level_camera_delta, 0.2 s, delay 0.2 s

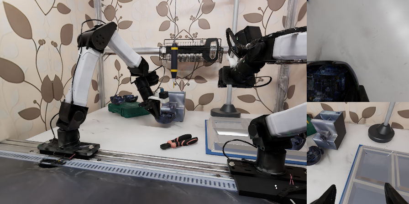R 284 64 700, 0 45 89, 100 1 -1, 66. L 19 223 842, 44 88 -17, -67 20 -72, 5. Camera 287, 0 18 98, 100 0 0

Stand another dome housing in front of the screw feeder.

R460453529526459504499 L496521485494502500495
